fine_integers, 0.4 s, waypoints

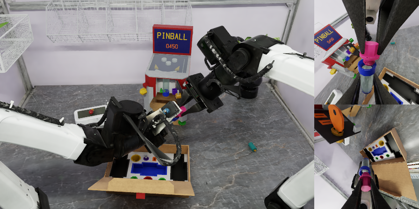R 213 -70 250, 22 59 -78, -65 -51 -56, 19. L 225 -24 196, 72 -64 -26, -66 -54 -52, 24. Camera -357 22 678, 81 -3 -58, -4 -100 0
21308,-6998,24991,-22748,9583,386,1939,22473,-2428,19640,19279,-14596,18541,2424

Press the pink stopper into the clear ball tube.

21355,-6985,25234,-22681,9576,401,704,22466,-2415,19577,19365,-14461,18451,1298
